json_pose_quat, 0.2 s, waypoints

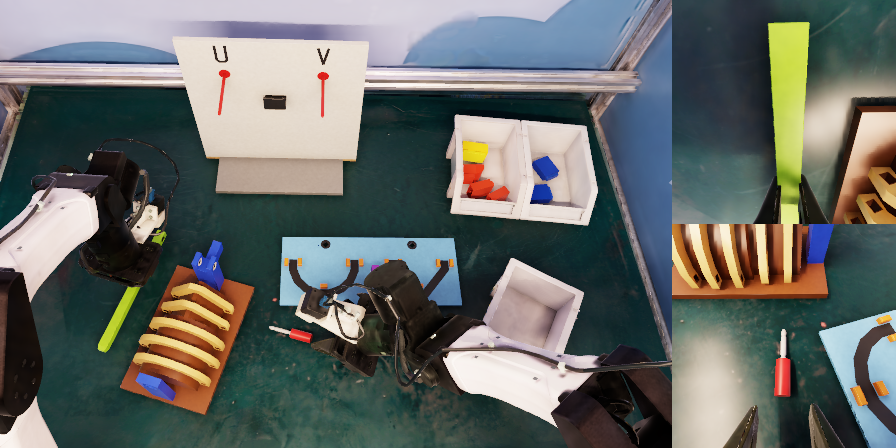R 251 -18 46, 21 70 -68, 95 -30 -1, 34. L 349 282 33, -2 1 -100, -30 -95 -1, 13. Camera -2 -3 859, 48 -4 -88, -2 -100 3
{"right": {"position": [0.251, -0.018, 0.046], "rotation": [0.239, -0.740, -0.541, -0.319], "gripper": 0.034}, "left": {"position": [0.349, 0.282, 0.033], "rotation": [0.006, -0.989, 0.151, 0.010], "gripper": 0.013}}

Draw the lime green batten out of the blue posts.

{"right": {"gripper": 0.035}, "left": {"position": [0.352, 0.284, 0.022], "rotation": [0.003, -0.989, 0.149, 0.005], "gripper": 0.000}}
